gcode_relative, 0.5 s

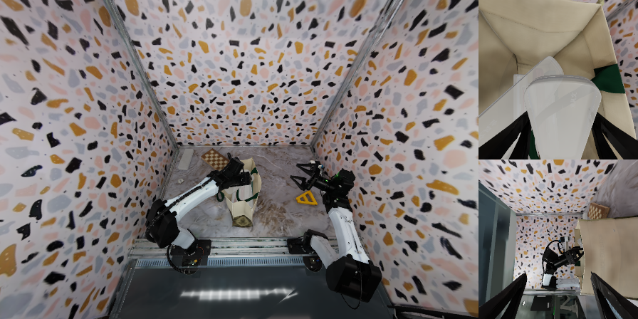R 257 -214 324, 53 85 -1, -1 0 -100, 93. L 297 25 196, 47 -47 -75, -14 -87 47, 75. Camera -131 66 885, 64 -2 -77, -1 -100 1

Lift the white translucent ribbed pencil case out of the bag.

T1 G91 G1 X0.0 Y0.0 Z0.0 A0.0 B0.0 C0.0 S93.9
T2 G91 G1 X37.6 Y-2.2 Z56.6 A-4.8 B1.5 C-1.9 S70.3
